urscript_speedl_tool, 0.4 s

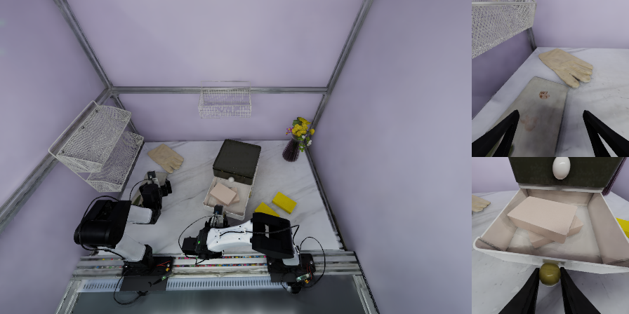R -59 794 297, 15 49 86, 99 -2 -16, 29. L -413 816 486, -32 37 87, 95 11 30, 95. Camera 891, 1 77 63, 100 -1 0

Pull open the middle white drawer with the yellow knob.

speedl(in_tool([0.000, 0.001, -0.001, 0.00, 0.00, 0.00]), a=5) # right
rq_move(206) # right
speedl(in_tool([0.000, 0.000, 0.000, 0.00, 0.00, 0.00]), a=5) # left
rq_move(0) # left
